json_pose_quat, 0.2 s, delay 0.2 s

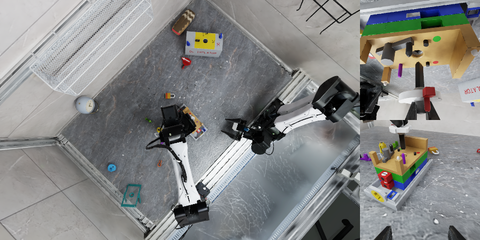R 145 -90 72, 87 37 -32, 39 -92 0, 60. L 298 15 142, -10 -50 -86, 98 -19 0, 11. Camera 289 91 928, 5 -5 -100, -73 -68 0
{"right": {"position": [0.145, -0.090, 0.072], "rotation": [0.114, -0.797, -0.161, -0.571], "gripper": 0.060}, "left": {"position": [0.298, 0.015, 0.142], "rotation": [0.167, 0.743, 0.615, -0.203], "gripper": 0.011}}

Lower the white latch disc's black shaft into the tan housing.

{"right": {"rotation": [0.115, -0.796, -0.161, -0.572]}, "left": {"position": [0.297, 0.015, 0.131], "rotation": [0.165, 0.743, 0.615, -0.204], "gripper": 0.000}}
